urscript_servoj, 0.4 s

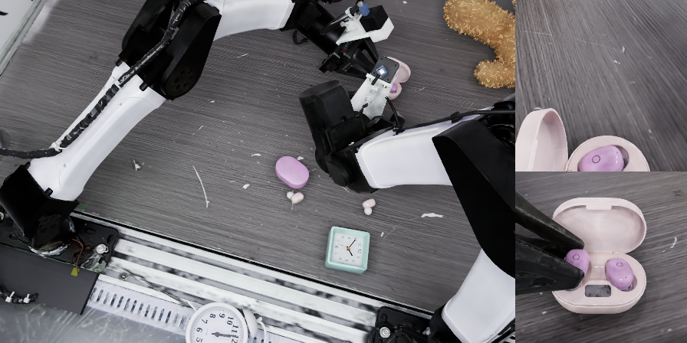R joints 46 105 41 15 50 41, 351 -130 45, 83 -24 -50, -27 -96 1, 77. L joints -31 159 130 -25 66 52, 432 -129 30, -27 -90 -34, -96 29 0, 19. Camera -96 -56 703, 38 11 -92, 28 -96 0
servoj([0.7992, 1.8383, 0.7224, 0.2683, 0.8727, 0.7135]) # right
rq_move(46) # right
servoj([-0.5393, 2.7754, 2.2764, -0.4415, 1.1501, 0.9158]) # left
rq_move(203) # left

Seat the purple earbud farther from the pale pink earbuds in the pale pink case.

rq_move(44) # right
servoj([-0.5391, 2.7643, 2.2584, -0.4348, 1.1532, 0.9120]) # left
rq_move(162) # left
